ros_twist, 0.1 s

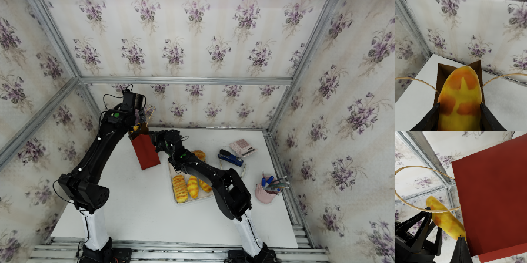R 462 156 271, 67 74 -5, -26 17 -95, 0. L 517 240 335, 76 32 -56, 36 -93 -3, 41. Camera -87 -67 873, 68 0 -73, 1 -100 1

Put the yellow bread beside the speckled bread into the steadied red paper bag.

right_twist: {linear: {x: 0.000, y: 0.000, z: 0.000}, angular: {x: 0.00, y: 0.00, z: 0.00}}
right_gripper: {position: 0.000}
left_twist: {linear: {x: 0.019, y: 0.007, z: -0.110}, angular: {x: 0.01, y: 0.04, z: -0.03}}
left_gripper: {position: 0.037}
